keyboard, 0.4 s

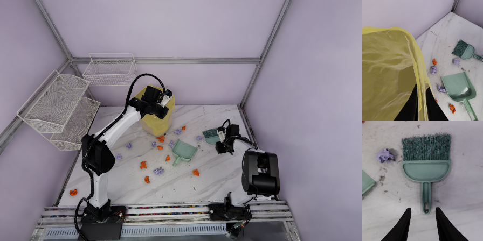R 255 846 476, -13 91 41, 97 3 24, 44. L -81 657 605, 37 73 57, 76 11 -64, 8. Camera 897, 1 78 63, 100 -2 0

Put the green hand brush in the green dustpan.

R> r1 w1 L> d10 f1 s3 x8
